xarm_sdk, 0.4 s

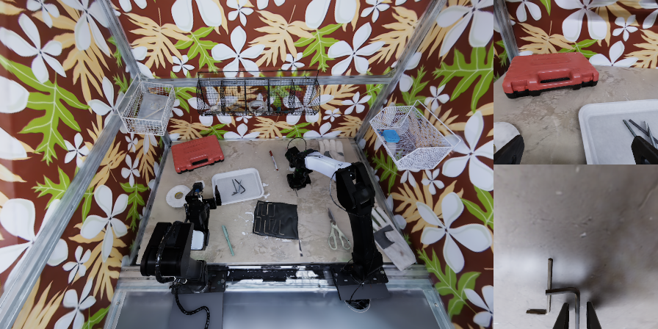R 391 -141 13, -1 -1 -100, 7 -100 1, 13. L 345 290 125, 98 1 -18, 2 -100 3, 94. Camera -118 114 892, 61 -1 -79, -5 -100 -2
right.set_servo_cartesian([391.1, -140.8, 13.3, 179.5, 0.8, 4.3])
right.set_gripper_position(115)
left.set_servo_cartesian([344.8, 289.6, 125.0, 170.8, -79.6, 10.2])
left.set_gripper_position(850)

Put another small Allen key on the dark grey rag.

right.set_servo_cartesian([388.9, -141.6, 12.1, 179.5, 1.3, 4.3])
right.set_gripper_position(0)
left.set_servo_cartesian([344.9, 289.5, 125.3, 171.2, -79.6, 9.8])
